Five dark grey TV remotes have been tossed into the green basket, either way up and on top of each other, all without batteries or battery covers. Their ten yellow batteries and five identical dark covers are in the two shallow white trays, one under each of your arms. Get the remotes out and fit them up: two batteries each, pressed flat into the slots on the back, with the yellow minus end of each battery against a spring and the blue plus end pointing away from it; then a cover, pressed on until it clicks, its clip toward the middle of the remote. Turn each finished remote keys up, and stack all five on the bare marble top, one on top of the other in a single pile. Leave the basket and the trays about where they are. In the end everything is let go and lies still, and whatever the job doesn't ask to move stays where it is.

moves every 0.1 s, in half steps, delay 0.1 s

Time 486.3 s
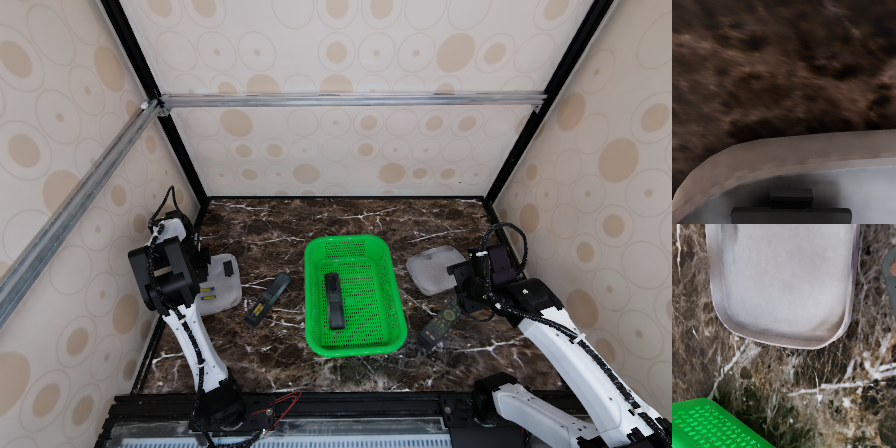C550 R579676347496581559530557423072 L392721377500600499594500533027

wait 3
L500490500
L500478500
L500472500
L500468500
L500450500
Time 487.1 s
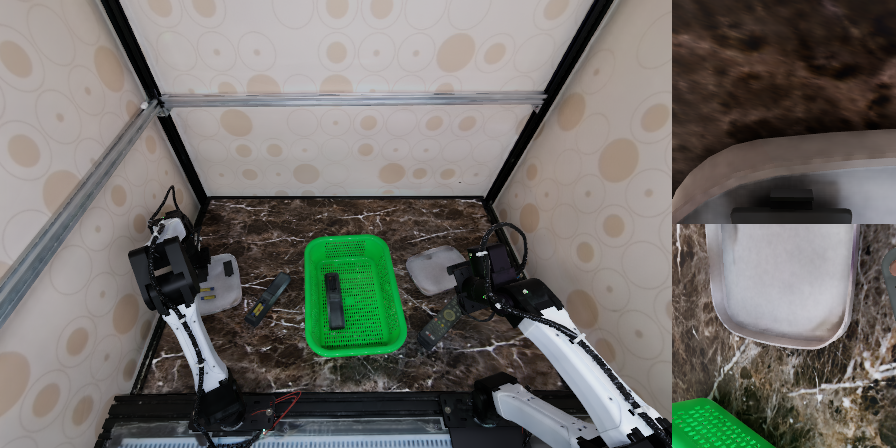C550 R579676347496581559530557423072 L392721376501600498594500533027

L498436502
L504420500504502502500
L512410495506506502500
L534412478506516502500
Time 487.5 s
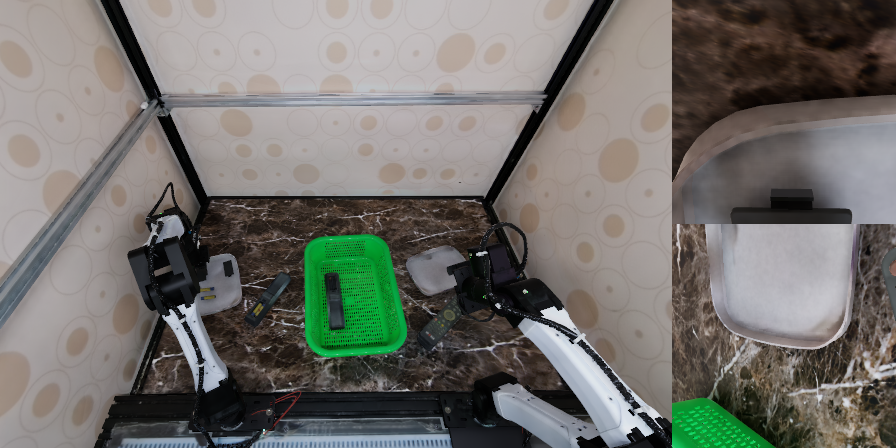C550 R579676347496581559530557423072 L393717375502600495595500532027

L550408470508524505500
L569414463510532505500
L577428460512538505500
L569444465512536505500
